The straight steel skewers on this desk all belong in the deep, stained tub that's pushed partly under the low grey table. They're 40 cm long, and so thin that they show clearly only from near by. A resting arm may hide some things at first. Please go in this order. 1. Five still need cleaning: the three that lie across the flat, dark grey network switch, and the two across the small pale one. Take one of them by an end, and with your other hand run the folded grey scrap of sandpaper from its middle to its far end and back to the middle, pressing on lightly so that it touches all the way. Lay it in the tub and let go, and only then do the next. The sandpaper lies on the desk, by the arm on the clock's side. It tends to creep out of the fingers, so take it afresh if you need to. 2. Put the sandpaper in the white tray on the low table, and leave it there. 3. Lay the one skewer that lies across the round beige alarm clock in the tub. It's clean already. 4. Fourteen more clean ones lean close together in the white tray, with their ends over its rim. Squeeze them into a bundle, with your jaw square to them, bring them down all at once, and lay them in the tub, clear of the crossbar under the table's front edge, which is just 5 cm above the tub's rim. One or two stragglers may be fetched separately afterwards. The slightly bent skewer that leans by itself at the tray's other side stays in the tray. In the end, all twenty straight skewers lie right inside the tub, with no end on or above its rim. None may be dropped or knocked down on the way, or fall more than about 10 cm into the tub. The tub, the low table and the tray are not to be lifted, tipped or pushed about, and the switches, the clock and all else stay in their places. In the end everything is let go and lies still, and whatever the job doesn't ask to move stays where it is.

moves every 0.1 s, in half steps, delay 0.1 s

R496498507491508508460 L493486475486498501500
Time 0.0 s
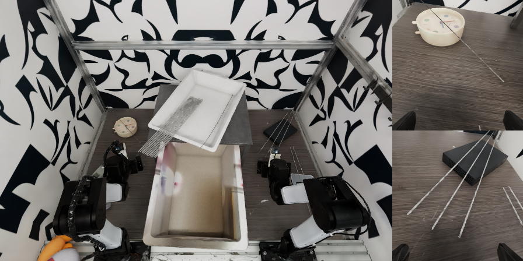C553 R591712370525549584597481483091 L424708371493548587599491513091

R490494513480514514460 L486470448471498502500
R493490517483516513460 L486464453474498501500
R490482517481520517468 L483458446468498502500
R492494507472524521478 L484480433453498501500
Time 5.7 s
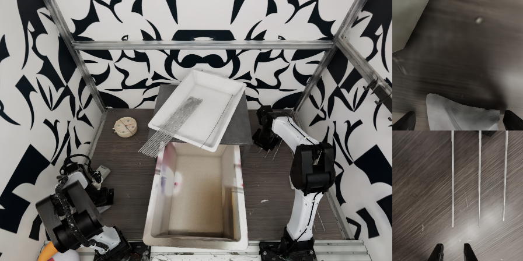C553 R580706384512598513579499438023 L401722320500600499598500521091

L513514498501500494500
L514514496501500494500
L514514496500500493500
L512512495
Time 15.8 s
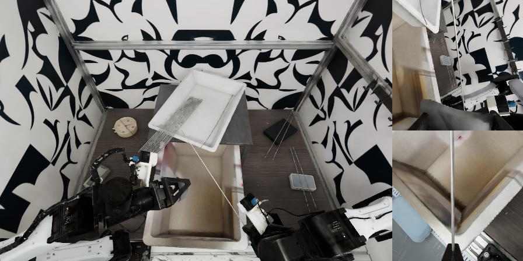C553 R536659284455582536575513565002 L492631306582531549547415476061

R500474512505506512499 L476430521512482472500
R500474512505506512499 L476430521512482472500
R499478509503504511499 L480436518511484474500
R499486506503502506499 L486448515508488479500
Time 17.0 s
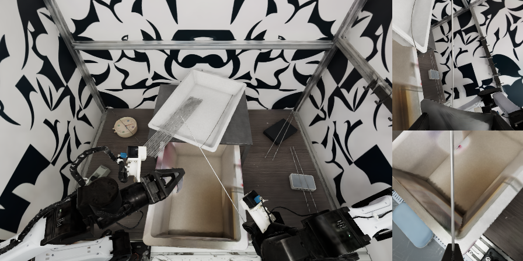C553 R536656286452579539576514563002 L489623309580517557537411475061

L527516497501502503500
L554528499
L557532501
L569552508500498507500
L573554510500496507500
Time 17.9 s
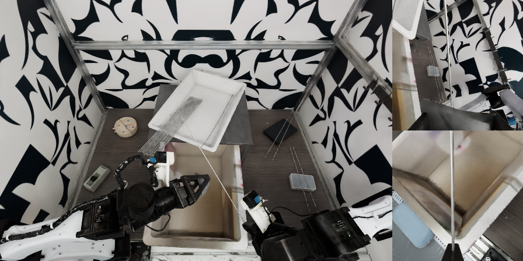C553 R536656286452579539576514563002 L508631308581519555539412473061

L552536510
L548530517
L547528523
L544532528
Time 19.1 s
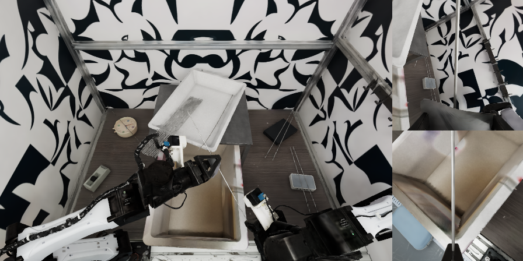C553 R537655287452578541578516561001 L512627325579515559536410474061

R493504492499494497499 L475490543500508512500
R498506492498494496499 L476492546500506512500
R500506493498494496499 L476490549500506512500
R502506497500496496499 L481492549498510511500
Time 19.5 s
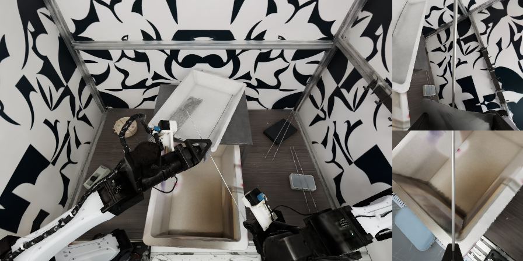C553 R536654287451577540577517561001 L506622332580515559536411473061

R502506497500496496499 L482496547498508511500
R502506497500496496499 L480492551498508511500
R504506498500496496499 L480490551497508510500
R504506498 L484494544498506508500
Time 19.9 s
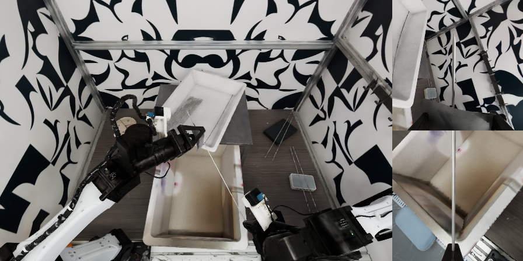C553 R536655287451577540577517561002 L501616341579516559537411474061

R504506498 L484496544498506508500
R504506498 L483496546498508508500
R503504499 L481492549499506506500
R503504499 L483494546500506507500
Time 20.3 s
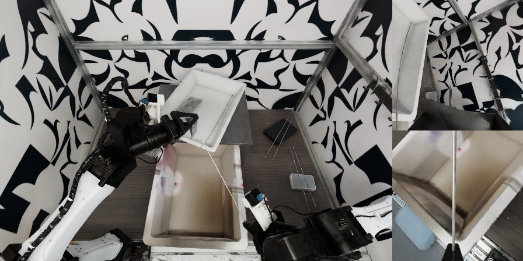C553 R536655286451578539577517561002 L496611349579516559537411474061

R503504499 L495506529498508508500
R502504501 L499510522498506508500
R502504501 L505518512498506508500
R502504501 L509524505499504506500
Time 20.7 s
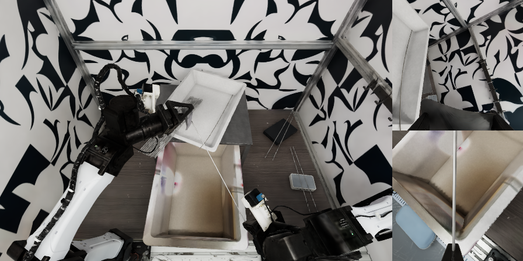C553 R536655286451578539577517562002 L494609352580517558538411473061

R502504501 L516532493497502505500
R502504501 L522538483497502505500
R502504501 L532550465497502505500
L543556451498504503500
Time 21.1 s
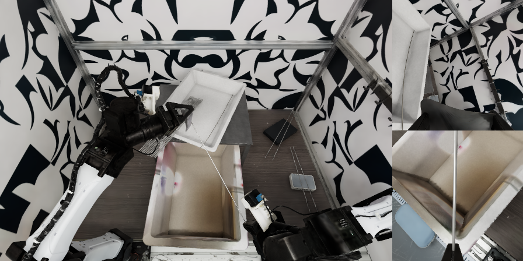C553 R537656286452579538576516562002 L495611350579517559539412474061

R498498503 L550562441496506502500
R498496503 L551562440
R496494502 L542552460
R496494502 L542554460
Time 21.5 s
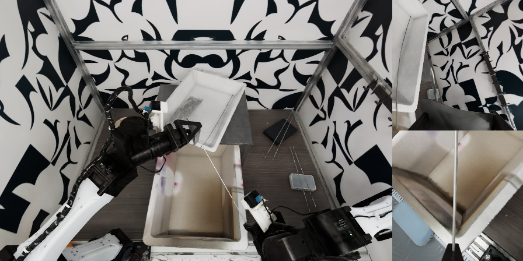C553 R537656285453580538576515563002 L502617338580517557538412471061

R495492504 L543562458494498503500
R495492504501504505499 L542566460493500505500
R495492504501504505499 L543570458493500505500
R495492504500504507499 L543574458493498505500
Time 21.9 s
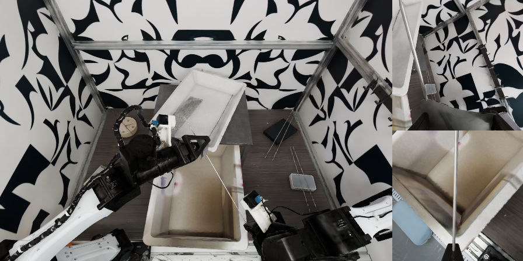C553 R537656285453580538576514564002 L506620331580515558537412470061

R495492504500504507499 L542574460492500507500
R495492504500504507499 L543576458492498509500
R495492504499504506499 L539572465493496508500
R495492504500504504499 L538574462492498509500
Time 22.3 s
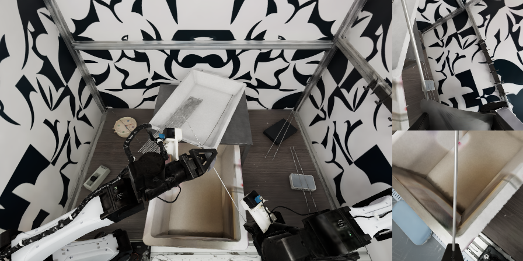C553 R537656285453580538576514564002 L512625322581514557536412470061

R496492502500504504499 L534570469492498509500
R496492502499504506499 L528566475494498510500
R496494502499504506499 L526564478494498510500
R496494502499504506499 L526564483494498510500
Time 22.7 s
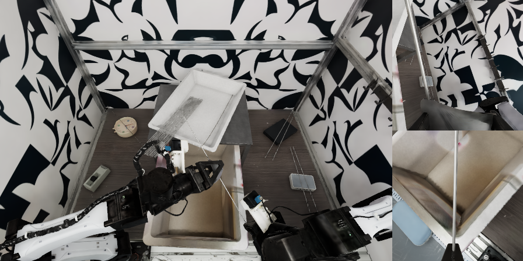C553 R537656286453579538576514564002 L515628317581513557535411471061

R496494502 L524562486495500513500
R499496502 L520560489495500513500
L520562489494502515500
L521566487494502515500
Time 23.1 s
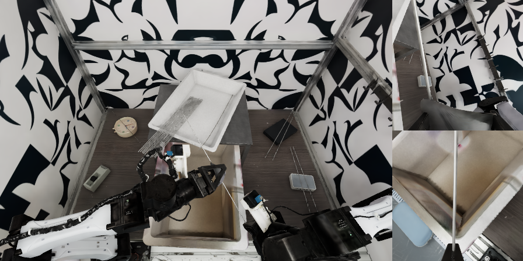C553 R536656286452579539576515564002 L517628315580512559534411471061

L523568484494504515500
L522568485495504516500
L518564489495502516500
L515560495495502516500
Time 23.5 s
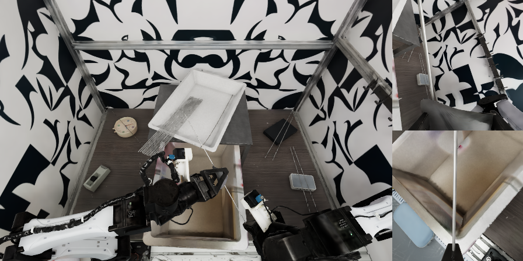C553 R536655286452578539576516563002 L518630313580512558534410471061

L514558496495502516500
L514558496495502516500
L514558496495504516500
L511554497495502516500
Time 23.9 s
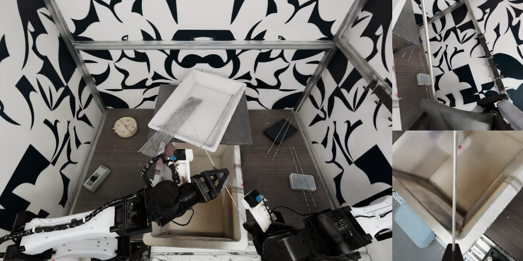C553 R536656286452578539577516562002 L519631313580512558534410472061

L508548498495502516500
L503536499497502512500
L500522500498502508500
R497500498 L500516500499502506500
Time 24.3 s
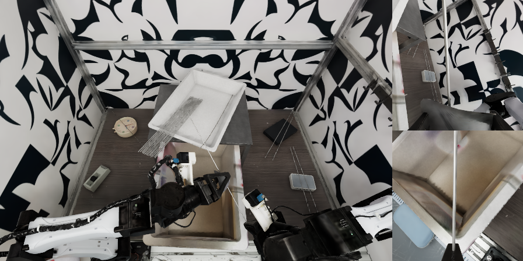C553 R537656286452579539577516561002 L520636312580517557538412473061

R494498499 L500508500
R494498499 L501504498
R495498497
R495498497
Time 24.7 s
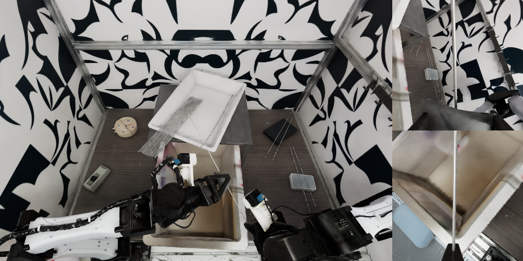C553 R537656286452579539577516561002 L520637312580518557539412473061

R494498499
R494498499 L477488496
R495498497 L451478492
R495498497 L431466492
L418456494499496497500
R511504504497506498499 L413448498501494494500
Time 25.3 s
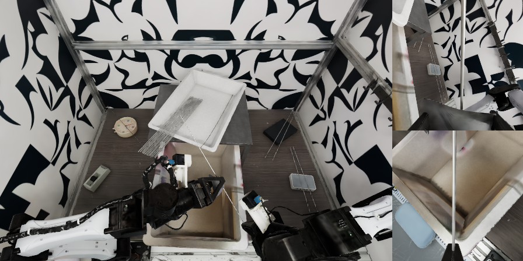C553 R534655285449577538573516566002 L513637310581523553542413473061

R519506507496510495499 L412436500502492492500
R524510510495512493499 L409418498504494486500
R524510510495512493499 L408406495504494481500
R524510510497510494499 L406402494505496480500
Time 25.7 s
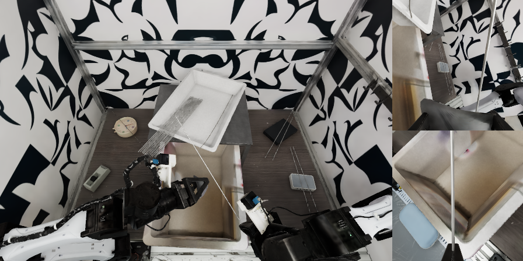C553 R534654285448577538573517566002 L501635309580526554545414475061

R520510505497506494499 L407408492504496481500
R520522477489504487499 L431424495506496482500
R521534448481502482499 L457436494506498485500
R523538432474500480499 L477448496506498485500
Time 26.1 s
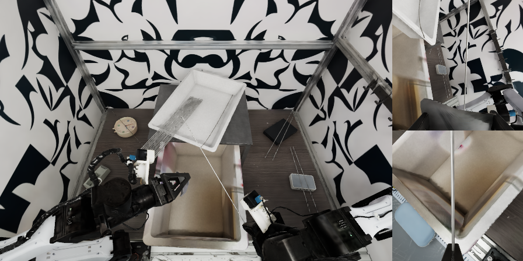C553 R537656283453580536576516563002 L491629308580525555543413477061

R524548424467502476499 L481448501506498485500
R528550424464504474499 L483440502508496482500
R525544433469504477499 L482436503509496480500
R522546446469504473499 L485440503509496480500
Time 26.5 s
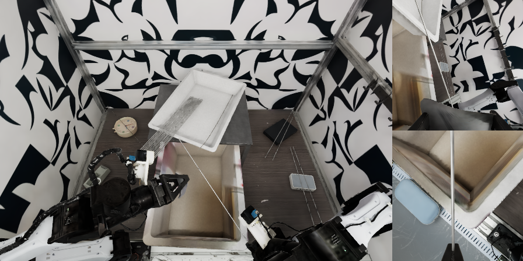C553 R538663271462590523577517561002 L491628308580526554543413477061

R520550458470504469499 L486454504509496484500
R511556481471502462499 L493470505506496490500
R503560502472502461499 L497482505504496493500
R489558523474500462499 L500492504
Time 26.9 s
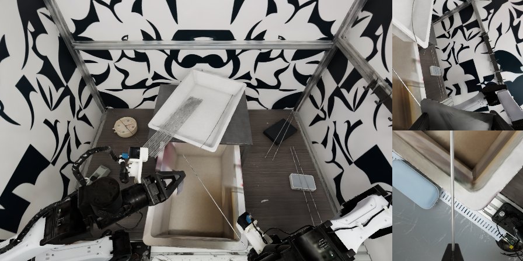C553 R539668269477597513584513553002 L489623308581519555538411475061

R477552535472494465499 L499498502
R467546545475492472499 L500502500
R460540549476490477499 L500504500
R459528543480488486499 L500504500
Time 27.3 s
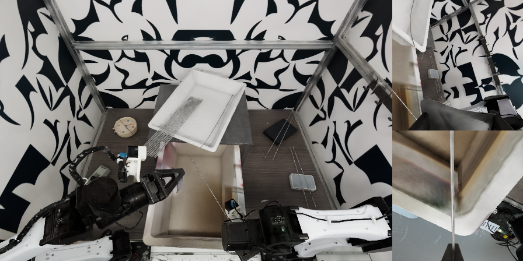C553 R535676280496600503589502545002 L489622308581517557537411474061

R455522546484490491499 L501506498
R456522551485492494499 L501506498
R457524554488494493499 L501506498
R459538550491496495499 L503506499
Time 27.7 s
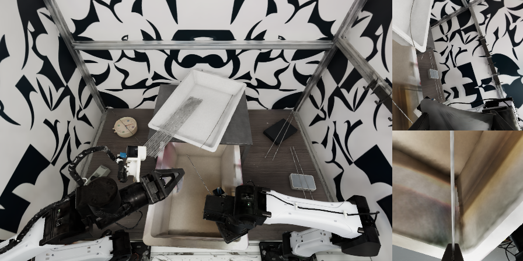C553 R528680290502600497591499542002 L489622308581517557537411474061

R459552543495498497499 L503506499
R473542523 L503506499
R479548513499496502499 L503506499
R484556504501498503499 L503506499
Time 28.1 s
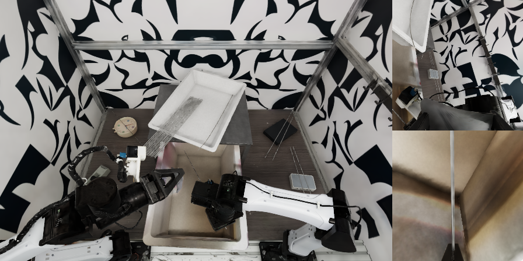C553 R522685296502600497591500540002 L489622308581517557537411474061

R487574499502500501499 L502506501
R487582499 L503506499
R484578500503502502499 L503506499
R484570500505502503499 L503504499
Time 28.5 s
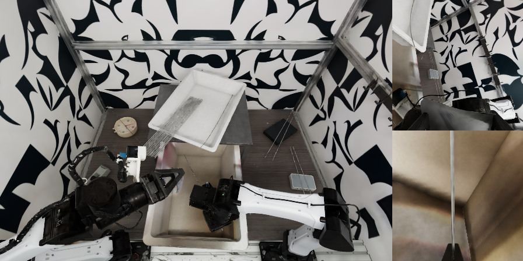C553 R521696296502600497592499539002 L489622308581517557537411474061

R485558498505502503499 L503504499
R489542498
R494538499504500500499
R499538497
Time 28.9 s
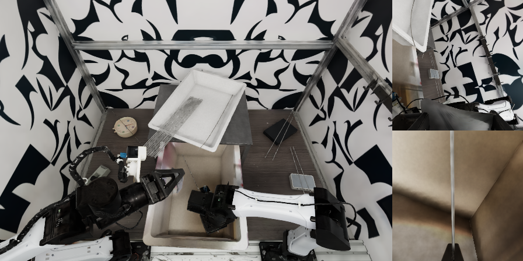C553 R518701297499600499593501537002 L489622308580517557537411474061

R505538496
R505538496503500495499
R505536496
R505536496
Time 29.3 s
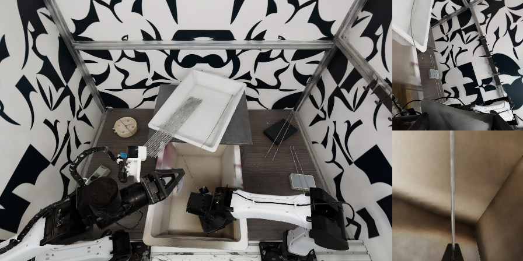C553 R517704297498600501593502536002 L489622308580518557537411475061

R507536495
R509530496
R512524495
R512520495
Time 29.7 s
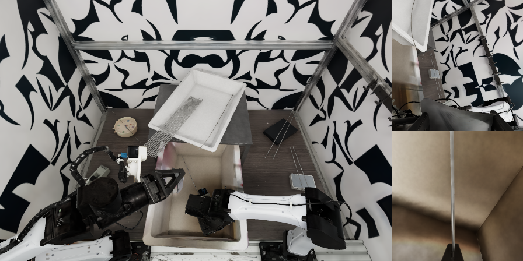C553 R516706297497600502593502536002 L489623308580518557537411475061

R515520495501498494499
R516520493501498494499
R516520493501496494499
R512514495
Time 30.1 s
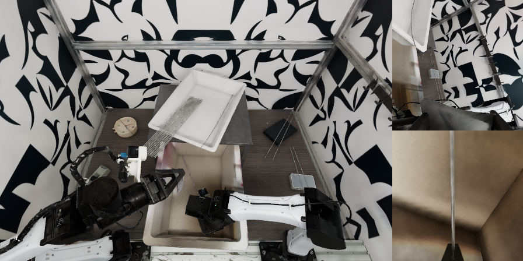C553 R517708296499600502593500536002 L489623308580518557537411475061

R505506499
R503504499
hold
hold
